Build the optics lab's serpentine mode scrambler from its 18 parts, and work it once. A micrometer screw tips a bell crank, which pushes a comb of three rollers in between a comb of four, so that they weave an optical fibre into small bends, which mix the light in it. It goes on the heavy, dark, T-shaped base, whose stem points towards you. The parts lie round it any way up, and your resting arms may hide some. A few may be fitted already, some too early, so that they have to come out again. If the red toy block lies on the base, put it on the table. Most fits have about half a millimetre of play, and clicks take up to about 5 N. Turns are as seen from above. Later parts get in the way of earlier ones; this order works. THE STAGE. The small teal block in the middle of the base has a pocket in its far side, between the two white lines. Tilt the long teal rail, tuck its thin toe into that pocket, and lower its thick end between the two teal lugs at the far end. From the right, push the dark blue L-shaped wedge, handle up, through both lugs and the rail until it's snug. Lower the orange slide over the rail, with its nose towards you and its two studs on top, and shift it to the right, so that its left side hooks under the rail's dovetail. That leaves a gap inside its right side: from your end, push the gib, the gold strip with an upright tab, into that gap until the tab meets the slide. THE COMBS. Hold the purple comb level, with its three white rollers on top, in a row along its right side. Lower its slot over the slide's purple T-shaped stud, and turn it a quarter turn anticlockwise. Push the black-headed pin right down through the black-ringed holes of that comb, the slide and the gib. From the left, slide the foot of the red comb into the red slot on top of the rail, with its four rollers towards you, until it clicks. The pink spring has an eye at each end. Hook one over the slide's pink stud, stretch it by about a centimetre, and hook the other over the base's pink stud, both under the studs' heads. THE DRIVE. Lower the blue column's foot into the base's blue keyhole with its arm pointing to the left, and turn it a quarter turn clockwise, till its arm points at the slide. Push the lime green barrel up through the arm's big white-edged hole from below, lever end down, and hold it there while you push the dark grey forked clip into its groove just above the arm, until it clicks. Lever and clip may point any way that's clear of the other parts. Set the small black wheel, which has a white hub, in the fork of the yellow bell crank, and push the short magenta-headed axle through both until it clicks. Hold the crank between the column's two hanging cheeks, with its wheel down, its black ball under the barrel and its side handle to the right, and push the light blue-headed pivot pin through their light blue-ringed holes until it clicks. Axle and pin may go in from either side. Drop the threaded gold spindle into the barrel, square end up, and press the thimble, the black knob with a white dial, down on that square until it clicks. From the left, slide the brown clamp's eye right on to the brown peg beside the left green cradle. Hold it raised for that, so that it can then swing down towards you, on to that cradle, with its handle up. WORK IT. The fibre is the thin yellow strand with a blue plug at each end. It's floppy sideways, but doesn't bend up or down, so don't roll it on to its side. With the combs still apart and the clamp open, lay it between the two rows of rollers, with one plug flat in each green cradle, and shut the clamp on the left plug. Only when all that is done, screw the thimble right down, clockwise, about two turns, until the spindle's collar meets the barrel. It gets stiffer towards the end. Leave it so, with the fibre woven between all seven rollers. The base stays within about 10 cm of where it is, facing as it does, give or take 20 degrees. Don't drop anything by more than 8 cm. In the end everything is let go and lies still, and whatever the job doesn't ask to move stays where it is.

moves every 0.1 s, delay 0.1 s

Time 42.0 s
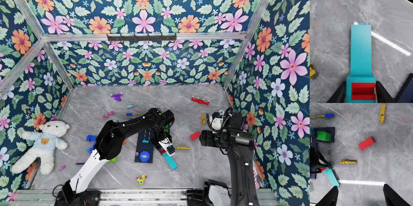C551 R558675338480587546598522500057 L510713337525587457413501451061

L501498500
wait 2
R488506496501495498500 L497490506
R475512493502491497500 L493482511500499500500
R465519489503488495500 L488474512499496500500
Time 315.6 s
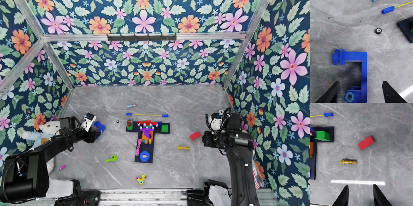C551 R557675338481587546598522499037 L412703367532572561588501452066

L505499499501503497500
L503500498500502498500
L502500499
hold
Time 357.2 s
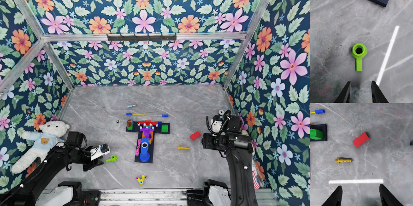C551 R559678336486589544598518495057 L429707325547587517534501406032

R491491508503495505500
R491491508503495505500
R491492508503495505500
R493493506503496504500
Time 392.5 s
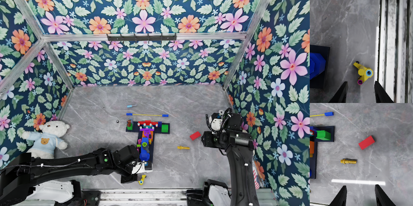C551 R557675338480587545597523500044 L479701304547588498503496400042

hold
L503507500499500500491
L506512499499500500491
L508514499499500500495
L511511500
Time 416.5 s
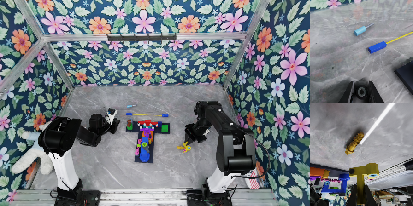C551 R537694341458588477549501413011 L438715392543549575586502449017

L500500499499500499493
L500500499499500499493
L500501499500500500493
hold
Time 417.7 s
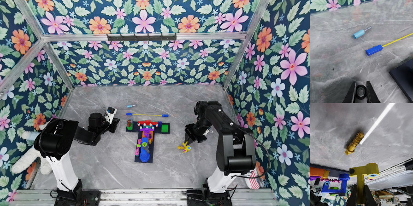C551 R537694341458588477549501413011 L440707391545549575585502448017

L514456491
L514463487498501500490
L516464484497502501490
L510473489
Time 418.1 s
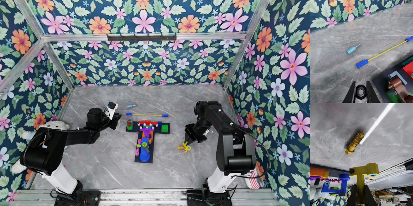C551 R537694341458588477549501413011 L447694387549547574583501444017

L511471490499500501490
L513471487499500500490
L518465483499501500490
L512468489
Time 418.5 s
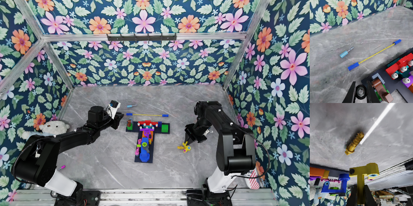C551 R537694341458588477549501413011 L452686383552547571581501441017

L513467489501500500490
L515471487500500500490
L519468483500501500490
L515470487
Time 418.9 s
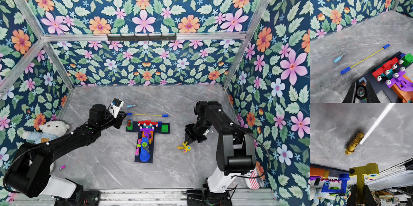C551 R537694341458588477549501413011 L459678378555547569578500438017

L514469487502500499490
L516472484501500500490
L521469481501501500490
L517472485
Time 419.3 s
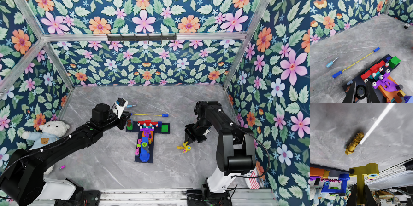C551 R537694341458588477549501413011 L467671372559546567575500434017

L516473486502500499490
L518477484502500499490
L523475480502501499490
L518476484502501498490
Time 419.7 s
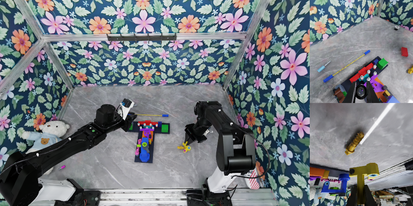C551 R537694341458588477549501413011 L476666366562545564572500430017

L518476485503500498490
L520480484503500498490
L526481480503501498490
L520483485503501498490
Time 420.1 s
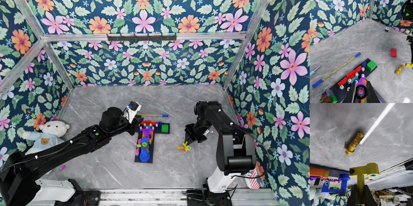C551 R537694341458588477549501413011 L485663359567543560567500426017

L519488487503500498490
L522494487503500498490
L529497483503501497490
L524496488503501497490
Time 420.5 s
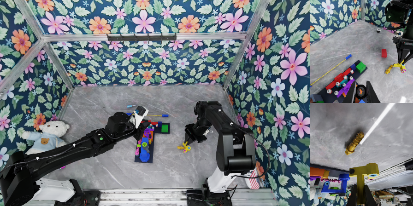C551 R537694341458588477549501413011 L494663351570543557563500422017

L522498490504500497490
L523501490504499496490
L528506486504500496490
L522506489503500497490
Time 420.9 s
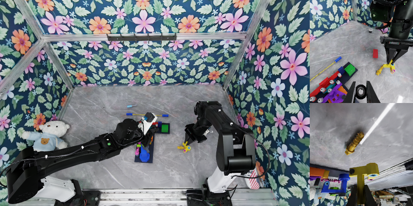C551 R537694341458588477549501413011 L503665345574541554559500419017

L519510491503500497490
L519513491503500496490
L524518488504500496490
L519514489503500497490
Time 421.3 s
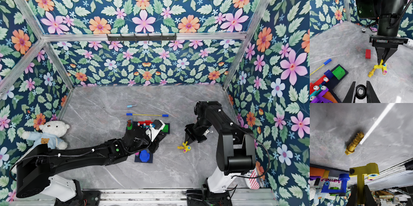C551 R537694341458588477549501413011 L510672340576540551556500417017

L518514491503500496490
L518513493503499495490
L521520491503500495490
L515517492503500497490
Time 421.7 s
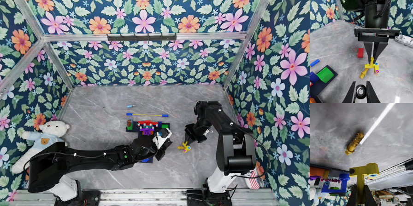C551 R537694341458588477549501413011 L518679335579538549553500415017

L515518492503500497490
L515517494503499496490
L517523493503499496490
L513519494503499497490
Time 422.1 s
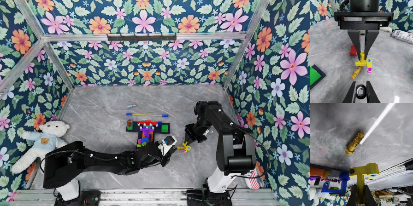C551 R537694341458588477549501413011 L523689330580538546550501413017

L510514497503499496490
L508509501503498495490
L508510502503498496490
L507511501502498497490
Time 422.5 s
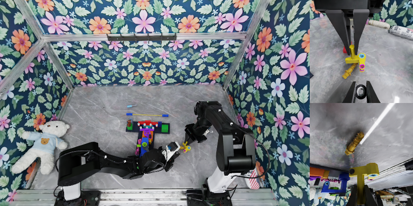C551 R537694341458588477549501413011 L527696328581537545548501412017

L505506502502498497490
L506498506502498497490
L507494508502498497490
L509493510502497497490
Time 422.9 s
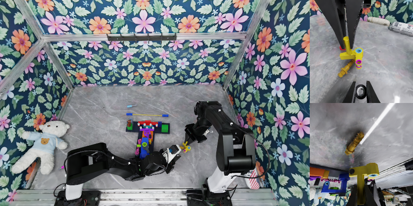C551 R537694341458588477549501413011 L528699328582536545548501412017

L510493511502497497490
L509495511502498498490
L507496511501498499490
L505496509
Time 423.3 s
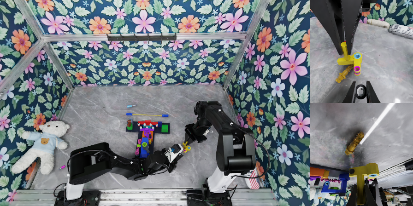C551 R537694341458588477549501413011 L531698329582535545548501412017

L502496508
L500499507
L499500507
L499500507
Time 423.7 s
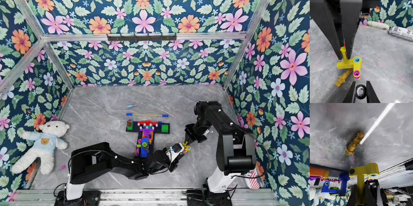C551 R537694341458588477549501413011 L532697329583534545548500412017

L499500507
L499500506
L499501504
L499502502
L499502501
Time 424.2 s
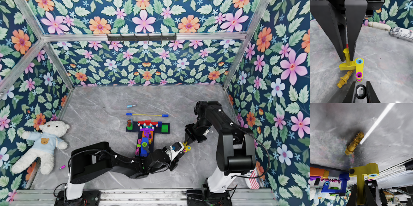C551 R537694341458588477549501413011 L532697330582534546549501413017

hold
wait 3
L501499501
L503500502
L504501503
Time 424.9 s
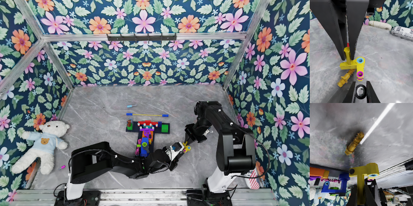C551 R537694341458588477549501413011 L532697331582534547549501413017

L504502503
L503502502
L503501502
L503501501
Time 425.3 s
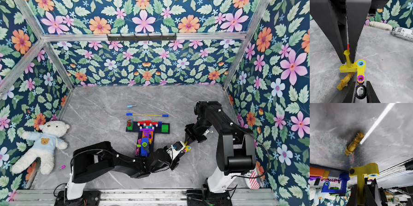C551 R537694341458588477549501413011 L533698332582534547550501413017

L504501501
L503503501
L502503501
L502503500
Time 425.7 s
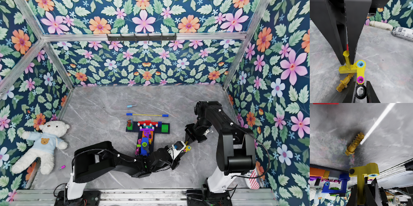C551 R537694341458588477549501413011 L534699332581535547550501413017

R499499499 L502503500
R499499498 L502502500499501502490
R499499499 L503499500498501504490
R499499499 L502500500496501507490
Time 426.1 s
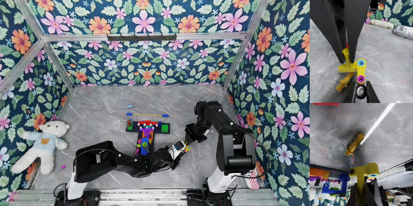C551 R537694341458588477549501413011 L534700333581536547550501413017

R499499498 L501501499495501509490
R499499498 L499501499494501510490
L497501498493501511490
L496501498494501509490
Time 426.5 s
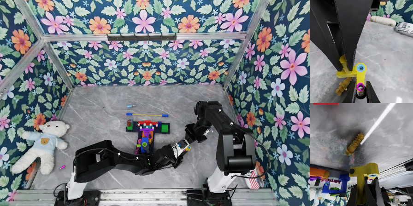C551 R537694341458588477549501413011 L536699334577543546550503413017

L497500498495501507490
L497500498496501504490
L498499498497501503490
L499499499497501502490
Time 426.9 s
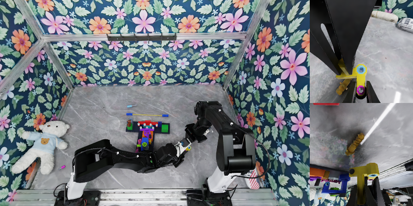C551 R537694341458588477549501413011 L537700334576547545550503413017

L499499499497501502490
L499499499
L499499498
L499499497
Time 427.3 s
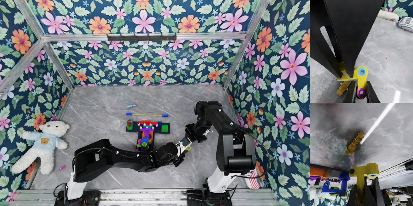C551 R537694341458588477549501413011 L537699335575549545550503413017

L498499497
L498499497
L498499497
L498499497
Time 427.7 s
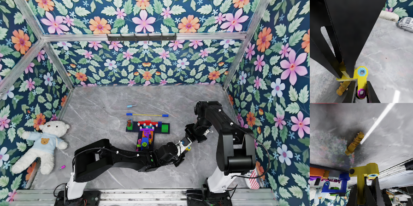C551 R537694341458588477549501413011 L537699335575549545550502413017

L498499497
L498500498
hold
hold
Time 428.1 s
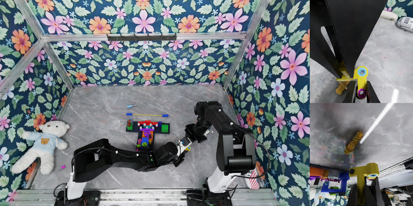C551 R537694340458587476549500413011 L537699334575550543549502413017

hold
hold
L500500498501500499508
L501499496501500498500
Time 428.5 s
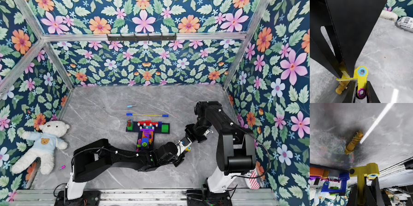C551 R537694340458587476549500413011 L537699334575550543549502413017

L501499495502501497500
L501498496502501496500
L500498499499500500500
L501499501496500506500
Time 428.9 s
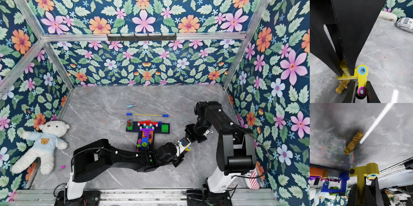C551 R537694340458587476549500413011 L536699334576549543549501413017

L502498499498500504500
L503498496500501500500
L502498496501501497500
L502498497501501497500
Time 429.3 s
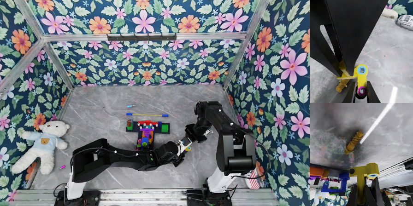C551 R537694340458588477549501413011 L536699334574552543549501413017

L502498498
L503498497
L503498497
L503498497
L502498499
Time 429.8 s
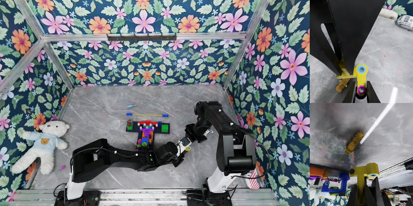C551 R537694341458588477549501413011 L536699334575551543549501413017

L502498499
L502498500
L502498500
L502498500
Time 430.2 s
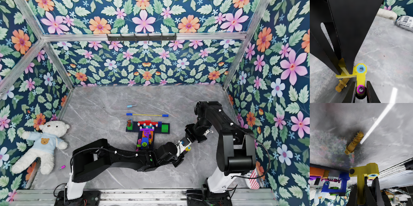C551 R537694341458588477549501413011 L536699333575551542549501413017

L502498501
L502498501
L501498501
L501498501
L501498501
L501498501
L501499501
L501499501502500497500
L501499501504500495500
L501499503502499499500
L502499505498499505500
L503499503499500504500
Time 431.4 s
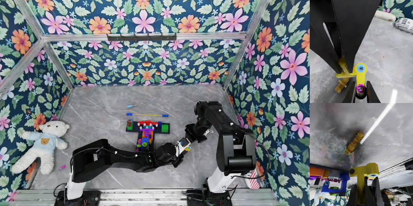C551 R537694341458588477549501413011 L536699333576549542549500413017

L503499501501500501500
L503499499
L502499500
L502499501
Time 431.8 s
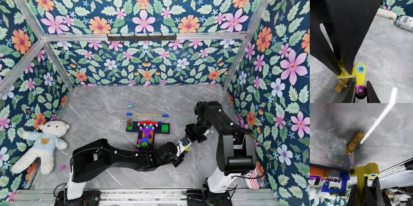C551 R537694341458588477549501413011 L536699333575551542549501413017

L502499501
L502499501
L502499501
L502499501
L502499501
L502499501
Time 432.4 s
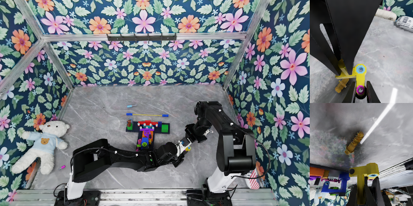C551 R537694341458588477549501413011 L537699333575550542549501413017

hold
hold
hold
hold
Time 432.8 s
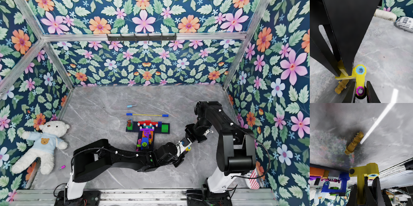C551 R537694341458588477549501413011 L537699334576549543549501413017

L500499500500500500532
L500499500500500500532
L499501500499500501518
L498505499
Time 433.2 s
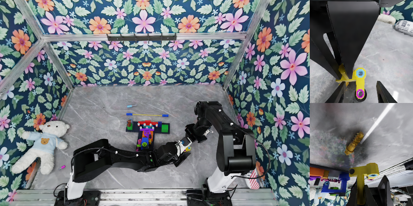C551 R537694341458588477549501413011 L538698334577547544549501413048

L497505499499500503500
L497505499499500503500
L497505499
L498504499
L499502499
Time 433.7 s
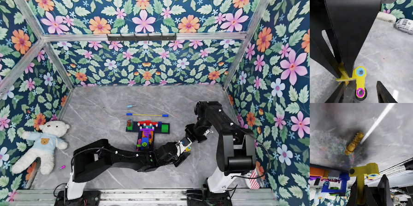C551 R537694341458588477549501413011 L537699334576549543549501413048

hold
hold
hold
hold
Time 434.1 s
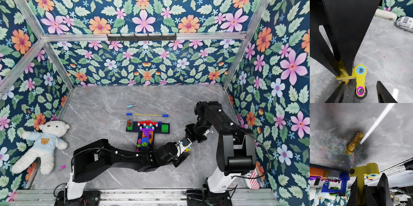C551 R537694341458588477549501413011 L537699333575550543549502413048

hold
L495496497
L490493494
L481488490
L474482486
L468473488499499500500
L464469491497499501500
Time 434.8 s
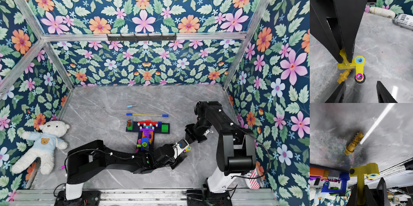C551 R537694341458588477549501413011 L531696330575550542548502412048

L462472495496498503500
L458480496495498507500
L454489496493499510500
L449495497491499513500
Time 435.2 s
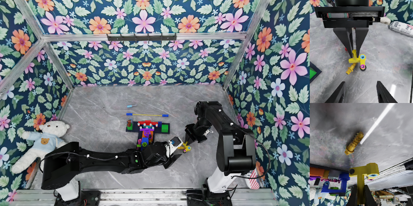C551 R537694341458588477549501413011 L521683328574551543549502413048

L460502497492499511500
L460504495492500511500
L457507493491500512500
L449504494490500514500
